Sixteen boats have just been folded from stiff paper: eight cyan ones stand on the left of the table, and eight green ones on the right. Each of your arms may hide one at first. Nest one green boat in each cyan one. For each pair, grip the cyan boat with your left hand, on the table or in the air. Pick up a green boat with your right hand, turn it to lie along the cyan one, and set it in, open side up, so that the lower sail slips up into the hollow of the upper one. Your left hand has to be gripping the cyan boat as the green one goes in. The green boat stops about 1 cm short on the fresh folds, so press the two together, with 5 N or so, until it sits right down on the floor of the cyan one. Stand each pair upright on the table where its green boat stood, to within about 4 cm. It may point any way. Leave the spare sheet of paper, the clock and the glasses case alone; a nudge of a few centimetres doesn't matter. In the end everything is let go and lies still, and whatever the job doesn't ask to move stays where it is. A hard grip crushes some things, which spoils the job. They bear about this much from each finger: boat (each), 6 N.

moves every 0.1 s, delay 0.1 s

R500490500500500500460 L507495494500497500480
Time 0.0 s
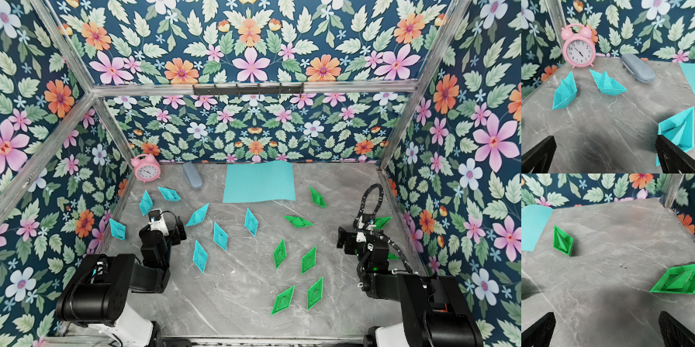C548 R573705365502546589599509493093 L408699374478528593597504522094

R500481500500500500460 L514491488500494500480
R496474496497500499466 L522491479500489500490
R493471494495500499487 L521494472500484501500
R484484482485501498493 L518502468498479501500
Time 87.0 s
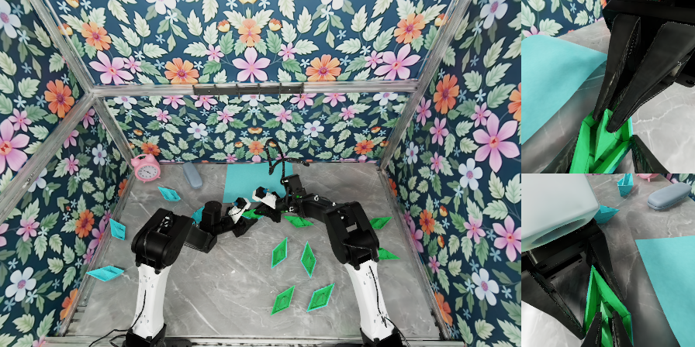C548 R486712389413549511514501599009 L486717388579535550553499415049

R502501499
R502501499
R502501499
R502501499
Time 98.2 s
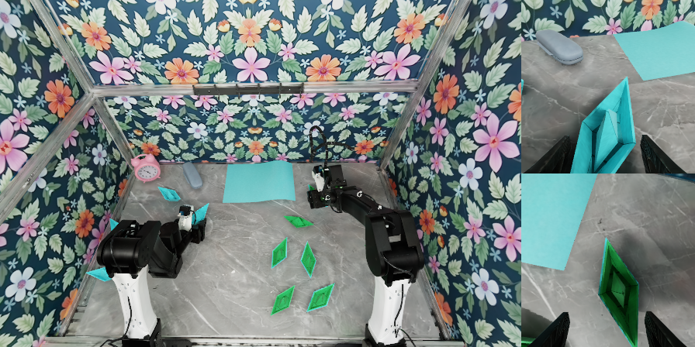C548 R547708401483581556596501528067 L431718387522536591597499476067

R470464484517469507500 L501498498
R469463486518469509500 L501499498
R469462486519469510500 L501500498
R468464485519469511500 L501502497
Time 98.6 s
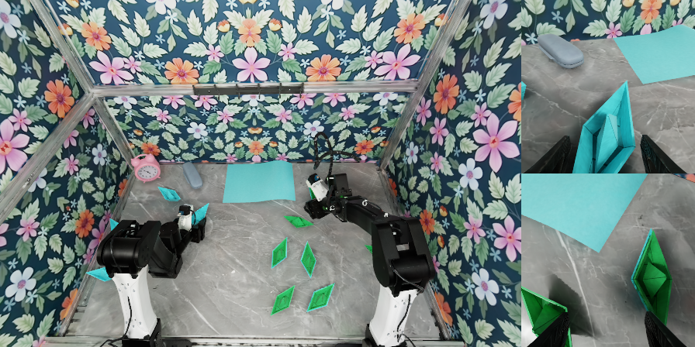C548 R541707392465577553586504552067 L431716387522535591597500476067

R468466483519468511500 L501502498
R468471482518468512500 L501502498
R469473482518469512500 L500501499
R475473488516476510500
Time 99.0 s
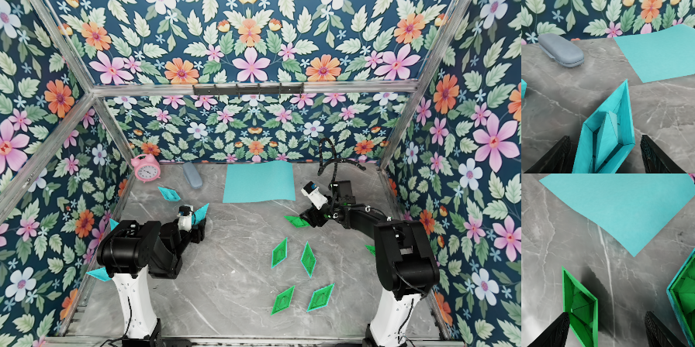C548 R534707386445569547569506572067 L431717387522535591597500477067

R479478491514480509500
R482483495512484508500
R485488495510486507500
R487492495508488506500
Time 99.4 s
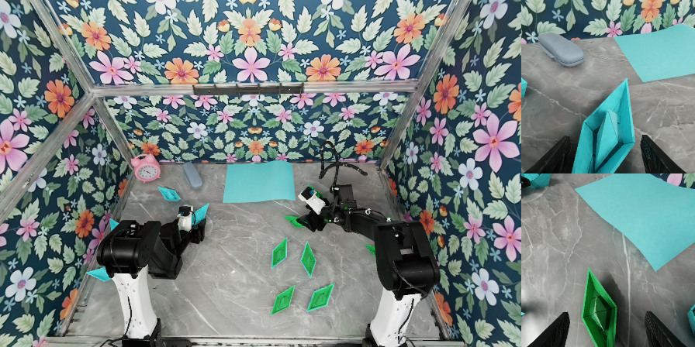C548 R530706382434562542557504582067 L431717387522535591597500477067

R489494495507490505500
R491495497506492505500
R492495499506493504500
R492495500505494504500
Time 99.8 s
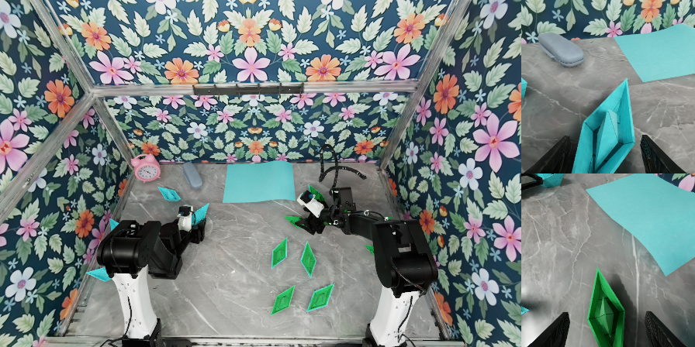C548 R529708381430559540552503586067 L431717387522535591597500477067

R493496500505495504500
R493493500505495504500
R493491500505495504500
R494488501505495504500
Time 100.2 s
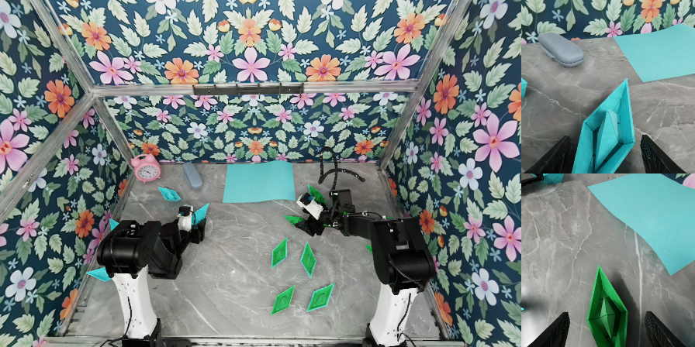C548 R528711381429559539550503586067 L431717387522535591597500477066

R494487501504496503500
R494488500504496503500
R494488500504496503500
R495489501504497503500
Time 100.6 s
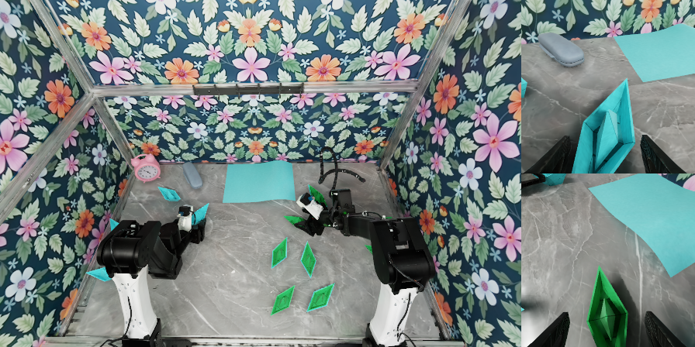C548 R528710381428558539549503587067 L431717387522535591597500477066

R496490501503497502500
R497492501502498501500
R498493501
R499494502
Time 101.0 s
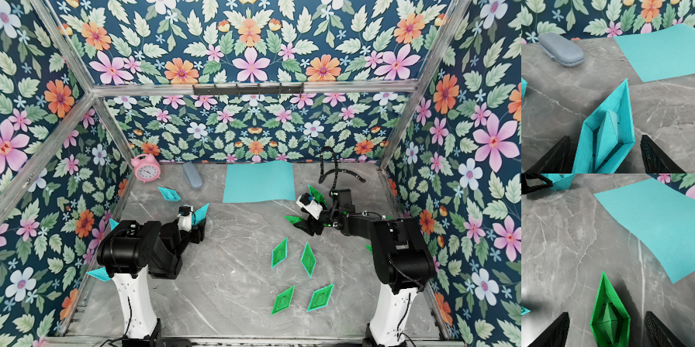C548 R527709380426556538547502588067 L431717387522535591597500477066

R500495502
R500495502
R500496501
R500497501
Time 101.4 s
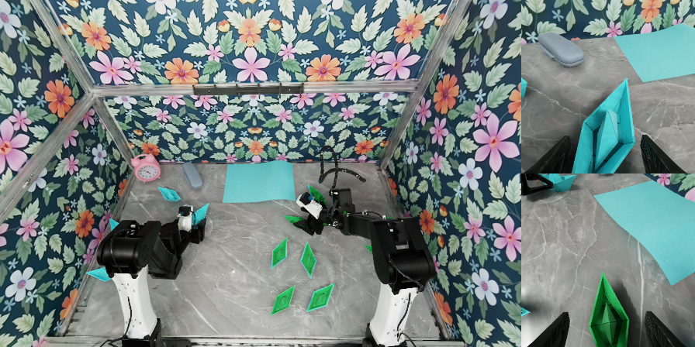C548 R527709381426555538547501588067 L431717387522535591597500477066

R500498500
hold
hold
hold
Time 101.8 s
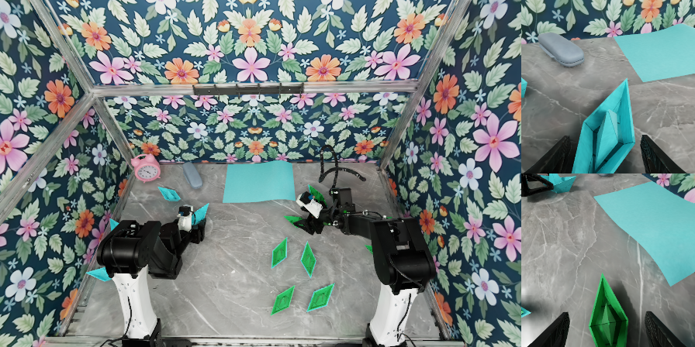C548 R527708381426555538547501588067 L431717387522535591597500477066

hold
hold
R501505501500501500460
R501510501500501500460
R501510501500501500472
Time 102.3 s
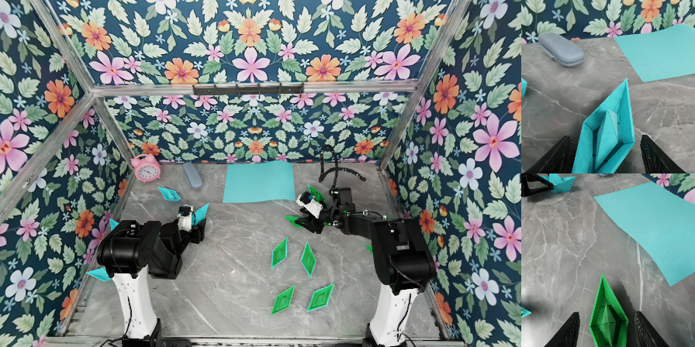C548 R527708381426555538547501588039 L431717387522535591597500477066

R501514500500501500492
R501518499
R501522498
R502526497497501500500
